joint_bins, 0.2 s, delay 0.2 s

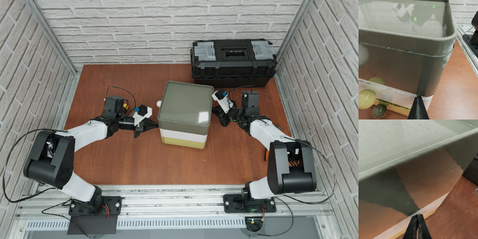R joints 3 83 43 -1 -40 -29, 363 -184 132, 55 66 -51, 76 -65 -2, 0. L joints -16 92 45 1 62 40, 288 65 139, 6 -94 -33, -100 -8 3, 0. Camera -141 -39 908, 51 1 -86, -1 -100 -2

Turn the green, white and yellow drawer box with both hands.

130 132 132 130 131 131 0 125 124 124 133 125 123 0
